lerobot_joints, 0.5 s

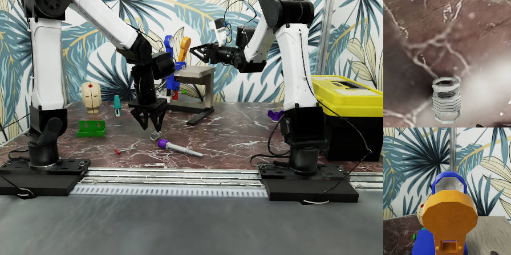R joints 15 114 68 57 -53 7, 466 -47 261, 38 92 11, 93 -38 0, 58. L joints -45 96 57 -39 -5 -20, 239 86 47, 18 -9 -98, -41 -91 0, 44. Camera -658 -73 354, 95 4 -32, 4 -100 0
{"right_j1.pos": 14.6, "right_j2.pos": 114.2, "right_j3.pos": 67.7, "right_j4.pos": 57.0, "right_j5.pos": -52.9, "right_j6.pos": 7.4, "right_grip.pos": 61, "left_j1.pos": -44.6, "left_j2.pos": 95.8, "left_j3.pos": 56.7, "left_j4.pos": -38.8, "left_j5.pos": -4.7, "left_j6.pos": -20.3, "left_grip.pos": 47}

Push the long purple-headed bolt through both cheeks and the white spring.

{"right_j1.pos": 14.6, "right_j2.pos": 114.2, "right_j3.pos": 67.7, "right_j4.pos": 57.0, "right_j5.pos": -52.9, "right_j6.pos": 7.4, "right_grip.pos": 62, "left_j1.pos": -39.0, "left_j2.pos": 92.4, "left_j3.pos": 61.2, "left_j4.pos": -49.2, "left_j5.pos": 5.7, "left_j6.pos": 5.9, "left_grip.pos": 47}
